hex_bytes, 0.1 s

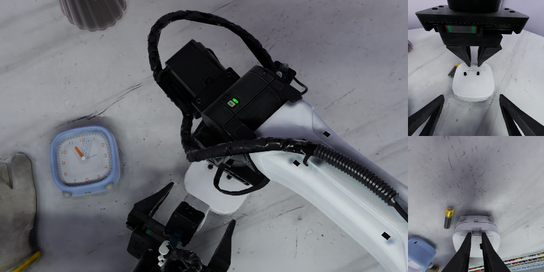R 38 700 108, 0 100 0, 85 0 -53, 16. L -10 701 34, 47 45 76, 85 -1 -52, 93. Camera 753, 0 98 19, 100 0 0

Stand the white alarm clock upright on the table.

7F980E7CB7F17F1800B8B800800800800800800040
